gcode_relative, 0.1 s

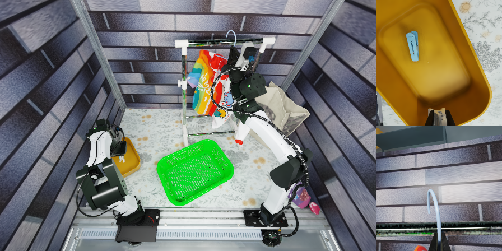R 483 -90 598, 82 14 56, 18 -98 -3, 3. L 277 431 129, 16 1 -99, 9 -100 0, 11. Camera -107 84 865, 62 -1 -78, 0 -100 2

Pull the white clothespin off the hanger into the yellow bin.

T1 G91 G1 X0.0 Y0.0 Z0.0 A0.0 B0.0 C0.0 S0.0
T2 G91 G1 X0.1 Y0.4 Z0.1 A0.1 B0.0 C-0.1 S0.0
